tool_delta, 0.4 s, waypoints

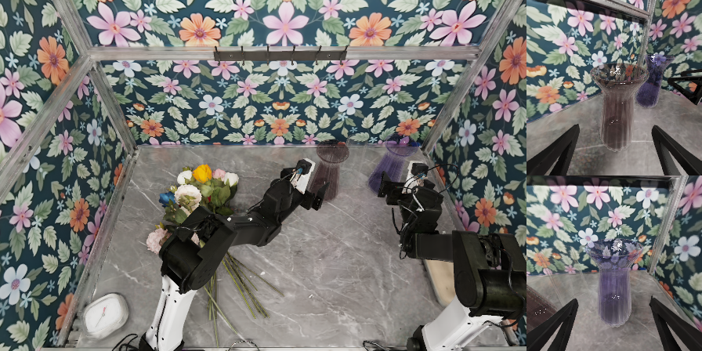R 407 719 584, 8 10 99, 100 1 -9, 94. L 144 719 580, 64 10 76, 77 0 -64, 94. Camera 886, 0 77 63, 100 0 0

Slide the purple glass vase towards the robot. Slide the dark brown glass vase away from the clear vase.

R499501583499499499500 L503502582499500499500
